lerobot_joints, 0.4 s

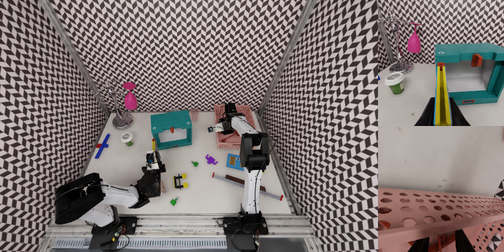R joints 3 125 101 -38 -5 -102, 527 -257 67, 44 12 -89, 85 25 45, 33. L joints -61 86 20 69 -69 3, 278 126 184, 99 14 1, 14 -99 0, 14. Camera -119 -55 878, 64 1 -77, 0 -100 -1
{"right_j1.pos": 3.4, "right_j2.pos": 124.9, "right_j3.pos": 100.6, "right_j4.pos": -38.3, "right_j5.pos": -5.5, "right_j6.pos": -101.7, "right_grip.pos": 35, "left_j1.pos": -61.3, "left_j2.pos": 86.1, "left_j3.pos": 19.8, "left_j4.pos": 69.2, "left_j5.pos": -68.8, "left_j6.pos": 3.2, "left_grip.pos": 15}

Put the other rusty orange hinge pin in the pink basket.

{"right_j1.pos": 3.2, "right_j2.pos": 125.2, "right_j3.pos": 100.1, "right_j4.pos": -39.3, "right_j5.pos": -5.9, "right_j6.pos": -101.8, "right_grip.pos": 36, "left_j1.pos": -61.3, "left_j2.pos": 86.1, "left_j3.pos": 19.8, "left_j4.pos": 69.2, "left_j5.pos": -68.8, "left_j6.pos": 3.2, "left_grip.pos": 0}
